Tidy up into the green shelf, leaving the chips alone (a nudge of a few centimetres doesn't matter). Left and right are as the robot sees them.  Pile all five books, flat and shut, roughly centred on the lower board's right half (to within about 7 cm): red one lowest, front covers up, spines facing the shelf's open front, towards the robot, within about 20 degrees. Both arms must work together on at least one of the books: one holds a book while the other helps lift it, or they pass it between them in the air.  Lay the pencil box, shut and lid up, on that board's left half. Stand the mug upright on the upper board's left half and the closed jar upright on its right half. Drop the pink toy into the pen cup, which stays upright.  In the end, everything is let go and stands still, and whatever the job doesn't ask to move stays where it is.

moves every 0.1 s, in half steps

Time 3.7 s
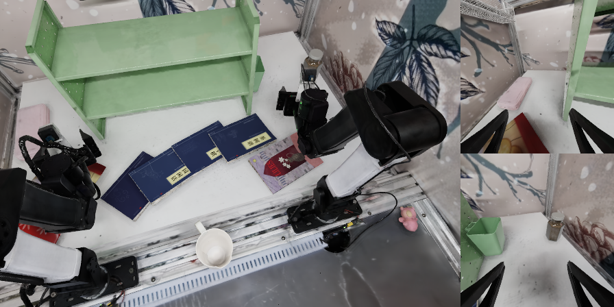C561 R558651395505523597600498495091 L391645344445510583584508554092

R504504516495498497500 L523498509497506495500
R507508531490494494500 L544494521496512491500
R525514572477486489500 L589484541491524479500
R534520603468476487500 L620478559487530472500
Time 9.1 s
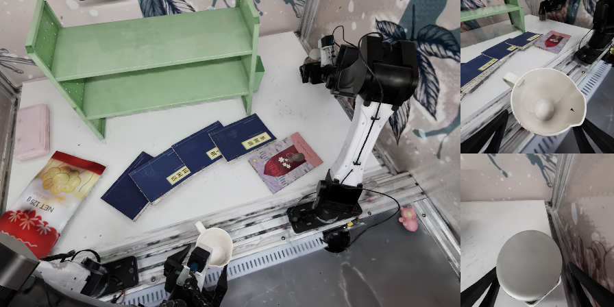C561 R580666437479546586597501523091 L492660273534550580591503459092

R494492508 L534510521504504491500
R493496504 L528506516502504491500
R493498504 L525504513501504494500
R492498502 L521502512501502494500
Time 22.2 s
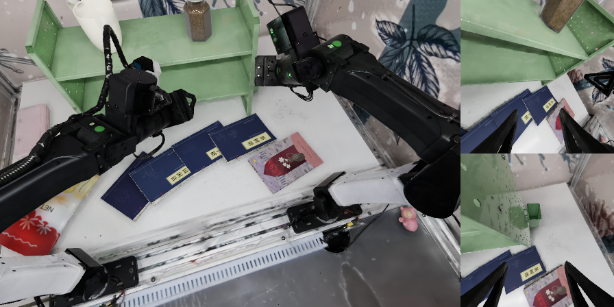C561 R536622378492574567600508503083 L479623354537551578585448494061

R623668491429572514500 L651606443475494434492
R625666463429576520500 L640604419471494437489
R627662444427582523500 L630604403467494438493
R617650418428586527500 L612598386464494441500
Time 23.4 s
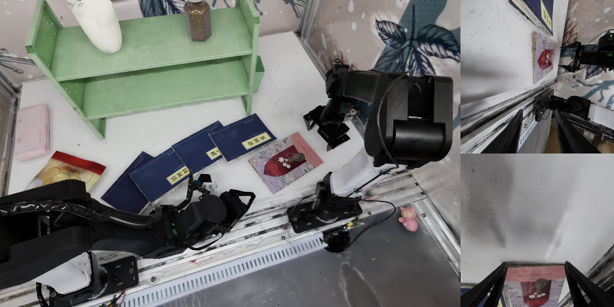C561 R575673360501600502553501415083 L518665308570547553539412527049

R498546484492504502500 L502558498497494495500
R498530484490502502500 L500548498
R498522480488502503500 L499542496
R497518476488502503500 L497530495
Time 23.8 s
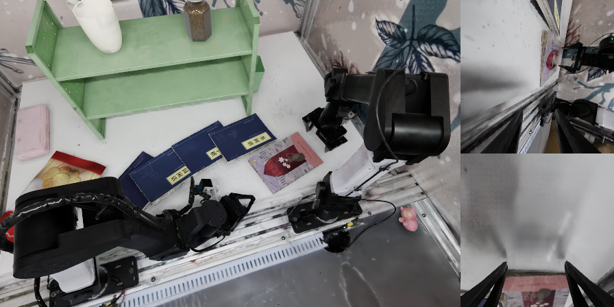C561 R575676362501600505552504415083 L518670308571545554536411528049

R498516474486500501500 L495524495
R497514470486500501500 L493522495
R497516468484500502500 L492526494497500507500
R497514470486500501500 L490528492498500509500
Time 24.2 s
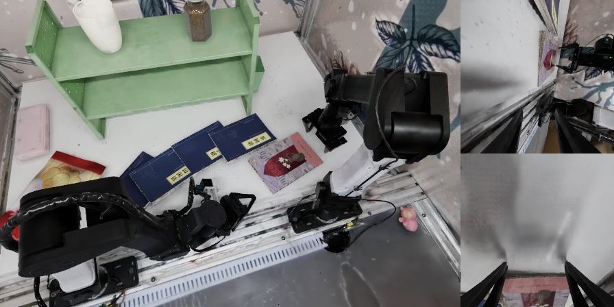C561 R575677361500600503552502415083 L519669308572543555534410527049

R497510476488500501500 L490530492498500509500
R498504484492500500500 L490528494498500509500
R498500492 L495520495497500507500
R499500496 L498508498
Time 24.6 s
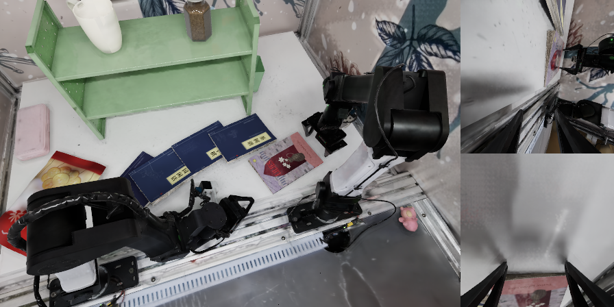C561 R575678358500600498552499415083 L518672307570546554537411528049

hold
hold
hold
R502502502
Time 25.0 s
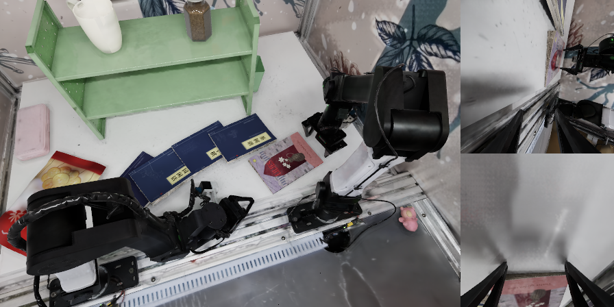C561 R575678358500600498552498415083 L518673307570547554537412528049

R502504502
R502504502
R501504504
R501502504
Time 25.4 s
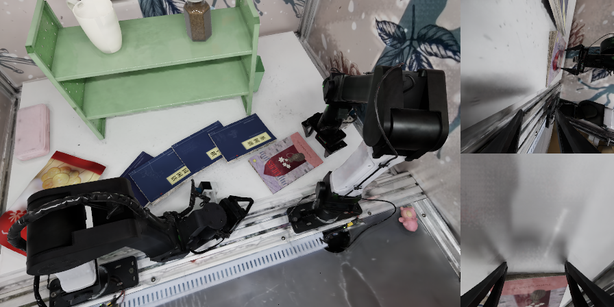C561 R575678358500600498552498415083 L517673307570547554538412529049

R501502504
R501502504 L502496500
R501502504 L502496500
R501502504 L502496502
R503502503
R503502503
R501502504
hold
L502496502
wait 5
R493500495 L500500500
R483498489 L500502500
R467496483
R455496475500496502500
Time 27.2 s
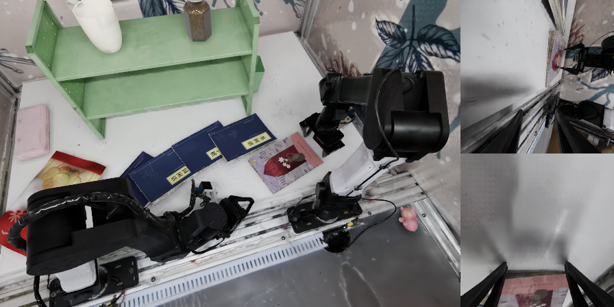C561 R572678358501600499552499415083 L517673307570547554538412529049

R446496469498492502500
R445496467498492502500
R443496464497492503500
R443496464497492503500
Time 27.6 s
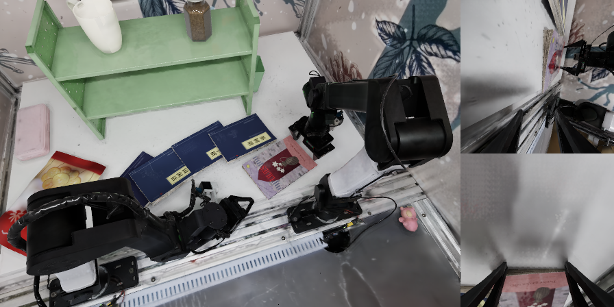C561 R564678354502600500558499418083 L518673307570547554538412529049

R444496461497492503500
R444496459497492503500
R445496457495492503500
R447496457495494503500 L500504500
